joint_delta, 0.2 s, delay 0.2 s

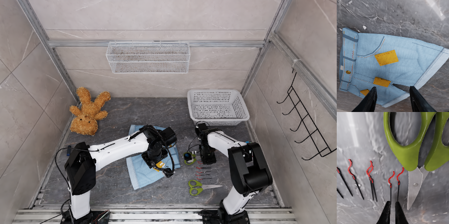R joints 15 97 55 -49 9 -80, 267 -261 30, 1 -15 -99, 100 7 0, 9. L joints -54 111 92 -70 -5 87, 231 8 110, 10 4 -99, -61 79 -3, 49. Camera -120 -49 883, 65 -1 -76, -1 -100 1

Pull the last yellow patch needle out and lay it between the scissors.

R503456590365498502541 L500500500502500500501
